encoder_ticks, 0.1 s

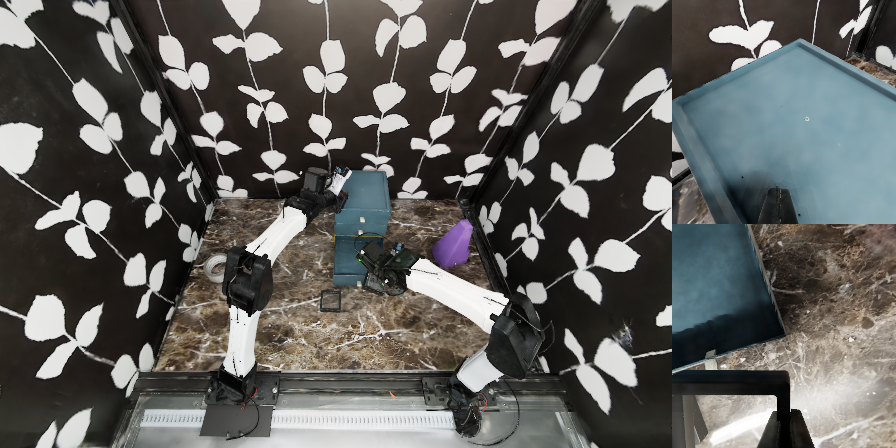R joints 45 93 74 -60 19 64, 273 -109 130, 36 -10 -93, -36 -93 -4, 7. L joints -22 122 111 -16 16 10, 554 18 235, 66 -59 -46, -67 -74 0, 0. Camera -113 52 907, 62 -1 -78, 0 -100 1
2563,3104,2888,1367,2267,2777,7,1797,3441,3310,1861,2229,2161,0

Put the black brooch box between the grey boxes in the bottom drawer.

2477,3252,3062,1388,2206,2559,0,1799,3449,3304,1814,2225,2159,0
